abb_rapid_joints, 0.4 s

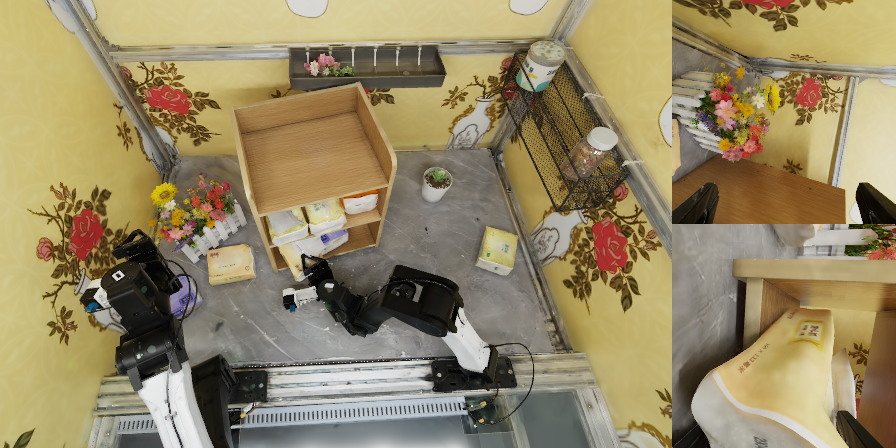R joints 63 127 50 57 32 -81, 306 99 48, 83 48 -28, 23 15 96, 69. L joints 22 34 53 -39 0 -90, 225 400 333, 86 37 -36, 33 14 93, 88. Camera -107 47 977, 51 -3 -86, -5 -100 0
T_ROB_R: MoveAbsJ [63.5,126.9,50.2,57.4,31.8,-80.7], vmax, fine, tool0;
T_ROB_R: g_MoveTo 68.8;
T_ROB_L: MoveAbsJ [22.2,34.3,52.9,-39.2,-0.2,-90.1], vmax, fine, tool0;
T_ROB_L: g_MoveTo 88.4;

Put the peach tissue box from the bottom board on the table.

T_ROB_R: MoveAbsJ [63.5,123.3,49.0,54.9,31.2,-80.4], vmax, fine, tool0;
T_ROB_R: g_MoveTo 51.3;
T_ROB_L: g_MoveTo 88.8;
